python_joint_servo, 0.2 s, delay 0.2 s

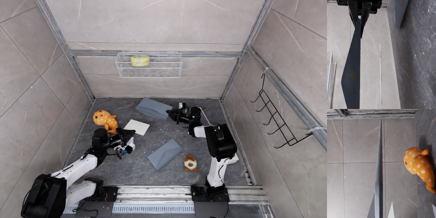R joints 12 109 52 57 -53 91, 432 -78 194, 43 90 -1, -3 0 -100, 5. L joints -12 63 19 30 42 92, 284 129 186, 56 -81 -17, -21 6 -98, 1. Camera -141 -40 894, 65 -1 -76, 0 -100 1
right.servo_j([0.216, 1.906, 0.904, 0.994, -0.927, 1.589])
right.gripper.move(0.005)
left.servo_j([-0.202, 1.093, 0.333, 0.518, 0.738, 1.607])
left.gripper.move(0.001)

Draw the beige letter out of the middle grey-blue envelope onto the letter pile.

right.gripper.move(0.000)
left.servo_j([-0.028, 0.867, 0.313, -0.014, 0.683, 1.605])
left.gripper.move(0.000)
